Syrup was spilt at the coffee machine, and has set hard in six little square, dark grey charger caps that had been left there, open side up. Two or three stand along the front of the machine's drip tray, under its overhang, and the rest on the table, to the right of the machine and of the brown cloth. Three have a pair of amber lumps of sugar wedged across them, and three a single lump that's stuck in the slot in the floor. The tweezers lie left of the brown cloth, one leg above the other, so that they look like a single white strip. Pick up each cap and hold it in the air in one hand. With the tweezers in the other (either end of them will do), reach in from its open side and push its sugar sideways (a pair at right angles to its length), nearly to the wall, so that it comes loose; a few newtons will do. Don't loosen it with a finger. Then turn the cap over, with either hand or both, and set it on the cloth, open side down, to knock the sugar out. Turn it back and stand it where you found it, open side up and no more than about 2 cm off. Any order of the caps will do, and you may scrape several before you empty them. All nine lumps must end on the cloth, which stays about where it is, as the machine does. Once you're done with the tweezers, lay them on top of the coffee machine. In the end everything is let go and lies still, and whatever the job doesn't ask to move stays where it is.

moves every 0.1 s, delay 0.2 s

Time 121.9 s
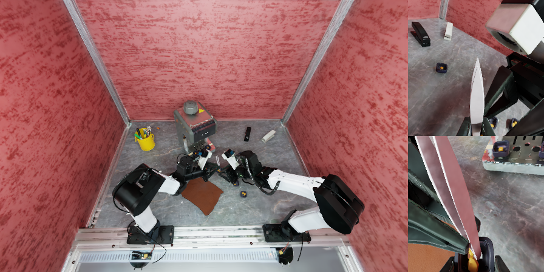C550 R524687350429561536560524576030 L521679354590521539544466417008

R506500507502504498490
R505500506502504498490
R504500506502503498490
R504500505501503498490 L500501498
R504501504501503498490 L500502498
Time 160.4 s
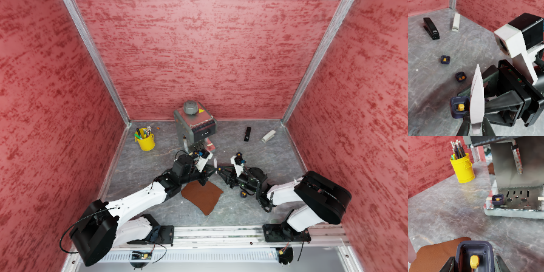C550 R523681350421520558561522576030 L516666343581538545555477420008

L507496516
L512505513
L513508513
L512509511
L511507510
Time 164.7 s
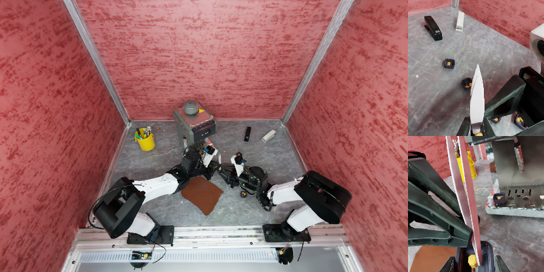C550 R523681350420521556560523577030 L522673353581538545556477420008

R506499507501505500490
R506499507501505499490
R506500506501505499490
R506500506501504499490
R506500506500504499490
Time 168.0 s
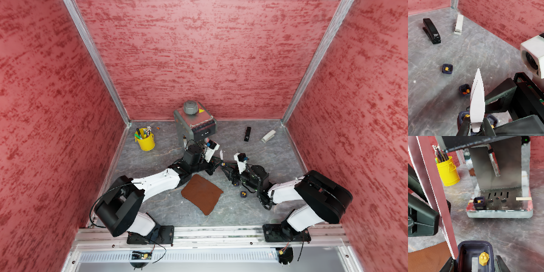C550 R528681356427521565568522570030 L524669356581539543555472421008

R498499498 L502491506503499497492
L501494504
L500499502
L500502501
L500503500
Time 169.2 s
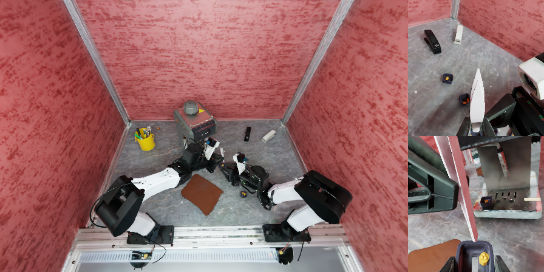C550 R526681354424520562565522572030 L525665358582534545555473421008

hold
R499505500 L495498496
R497511501500501499490 L491494492
R494514513501506496490 L476492483500501502492
R492512526503512494490 L462492475501501503492
R487508548506521491490 L456498473500501504492
R484505566508528487490 L460505472500503506492
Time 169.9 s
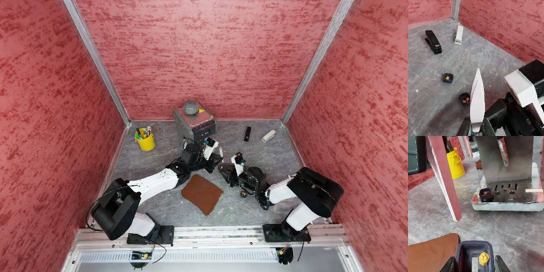C550 R525687355426525562567522571030 L522662356582534546555474421008

R486509572507531485490 L472512477498504506492
R492517570505531483490 L480515480497504506492
R499522558502525485490 L489515485497504505492
R502524547501519487490 L494513488498504504492
R504518531500512491490 L497510490498504503492
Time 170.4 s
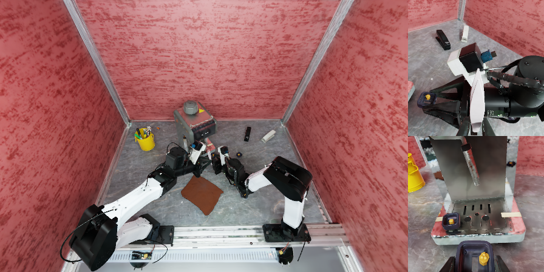C550 R514690377449525582586508551030 L509660350580534548557477421008

R503512522500507494490 L497508492499503502492
R504505513500505496490 L497507492499503502492
R504502510500504497490 L497506493499502502492
R504500508500503497490 L498505494
R504501508500503498490 L499503496
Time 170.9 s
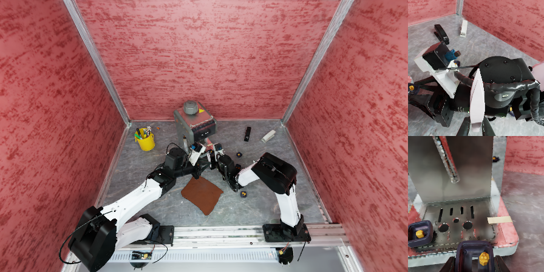C550 R512696386460528587591501542030 L509661348581537546556477421008

R504501507500503498490 L500502498
R504501507500502498490
R504501506
R503501504
R501501502
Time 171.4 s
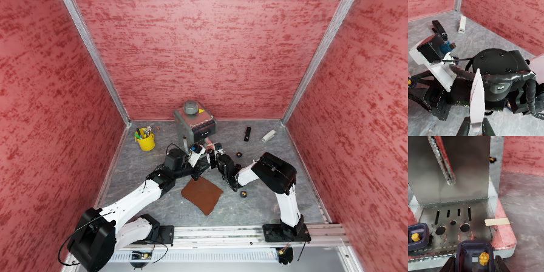C550 R513696387461528588591500540030 L508662347581538545556477420008

hold
hold
hold
hold
hold
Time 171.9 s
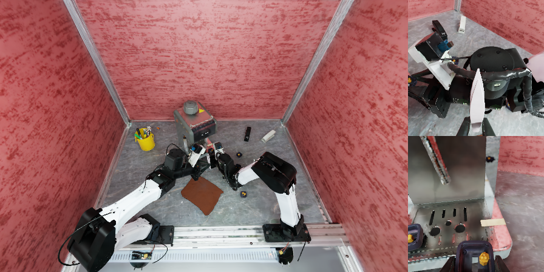C550 R514696388462529588592499540030 L508663347581538545556477420008

R497501506
R495502512
R492504519
R491506522
R491510521
R491513517
R494514510
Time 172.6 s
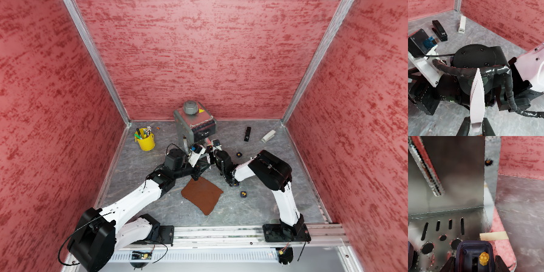C550 R511697395464528589592499538030 L508663347581538545556477420008

R495514505
R497508501
R497503500
R497501500500498500528
R498501500500498500528
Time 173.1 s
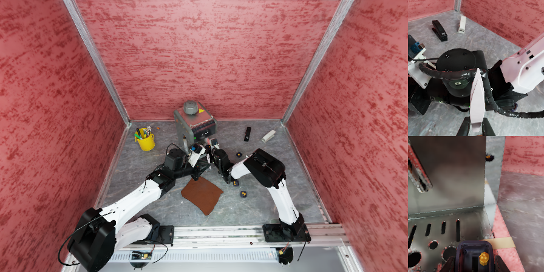C550 R510701398464529589592498538030 L508663347581538545556477420008

R498501499500499501519
R498501499
R498501499
R499501499
R501497492
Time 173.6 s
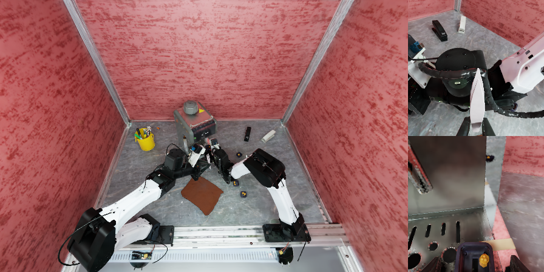C550 R509701399464529589592498538056 L508663347581538545556477420008

R504494484
R508488472499499500500
R512482463
R495481462500492500500
R477480467501486501500
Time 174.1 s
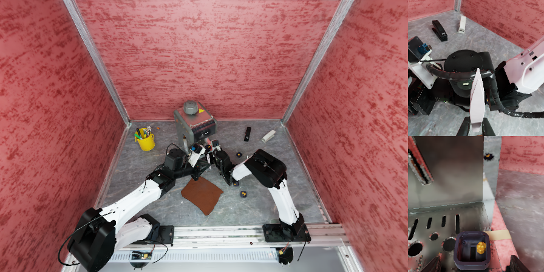C550 R512702395463530588592498539056 L508663347581538545556477420008

R463483473502481502500
R457485474502478502500
R463485479502481502500
R470484485503485503500
R480485492503491502500
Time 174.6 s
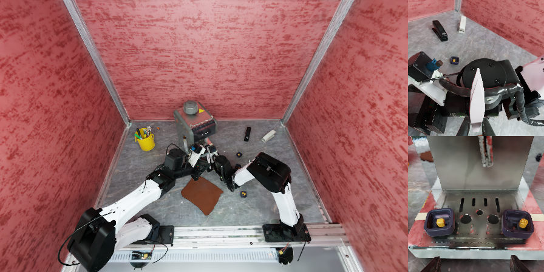C550 R504701383448532579584499555056 L508663347581538545556477420008

R488487495503495502500
R492489496502497501500
R494490497502498501500
R495490498
R496490498
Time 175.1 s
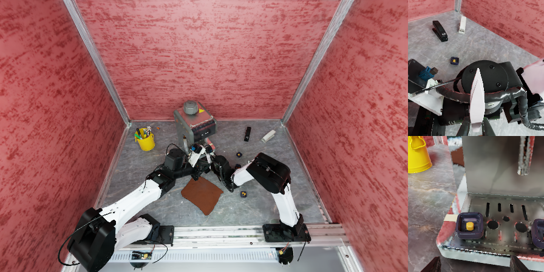C550 R499699381441531574578499563056 L508662347581538545556477420008

R496490499
R497490499
R498491500
R499492501
R500492501
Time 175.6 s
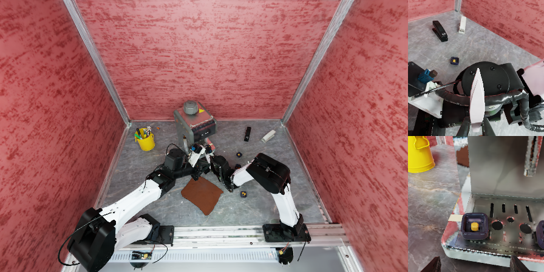C550 R498699380440531574577499564056 L508662347581538545556477420008

R500493501
R500495501
hold
hold
hold
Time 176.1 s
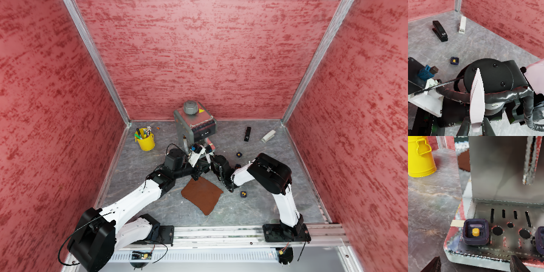C550 R498697380439529574577499564056 L508662347581538545556477420008

hold
R497505504
R494509508499500499500
R490513513
R488523515497500498500
R490535513496500496500
R493539510495500495500
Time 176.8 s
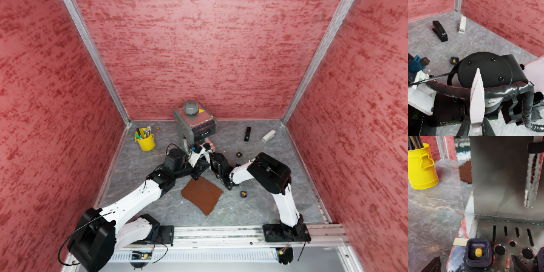C550 R495692382438525575577500564056 L508662347581538545556477420008

R497536508495500495500
R498530508496500496500
R501526506496500496500
R503525504496501496500
R506526502496501496500
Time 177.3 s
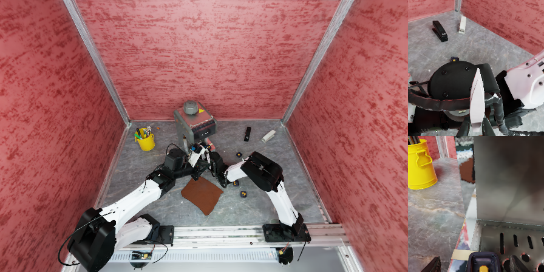C550 R489696387438524574577500564056 L508662347581538545556477420008

R506526501496501496500
R506527501496501496500
R506526501496501496500
R506522501496501496500
R504512501498501498500
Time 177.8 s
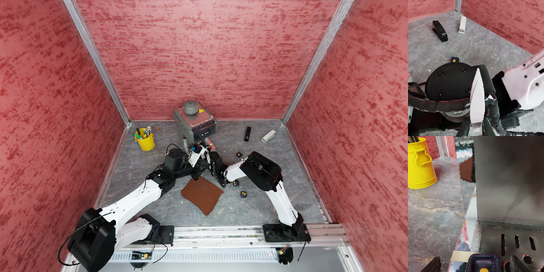C550 R489698387438526574577500564056 L508662347581538545556477420008

R502504500
R502504500
R501504500
R501504500
R501504500
R501504500
R501504500
R501504500
R501504500
R501504499
R503503501499500499488
